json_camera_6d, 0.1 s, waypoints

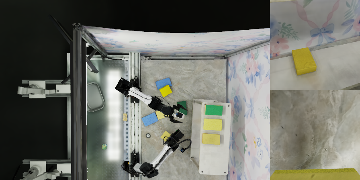R 291 401 1901, 19 19 96, -63 78 -3, 58. L 344 185 1731, 91 35 23, -36 93 1, 91. Camera 2005, 0 2 -100
{"right": {"position": [0.291, 0.401, 1.901], "rotation": [0.754, 0.598, -0.271, -0.628, 0.778, -0.031], "gripper": 0.058}, "left": {"position": [0.344, 0.185, 1.731], "rotation": [0.210, 0.091, -0.974, -0.362, 0.932, 0.009], "gripper": 0.091}}

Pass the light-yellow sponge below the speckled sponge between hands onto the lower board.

{"right": {"position": [0.302, 0.419, 1.875], "rotation": [0.664, 0.679, -0.313, -0.714, 0.700, 0.004], "gripper": 0.017}, "left": {"position": [0.288, 0.214, 1.783], "rotation": [0.137, 0.098, -0.986, -0.492, 0.870, 0.018], "gripper": 0.092}}
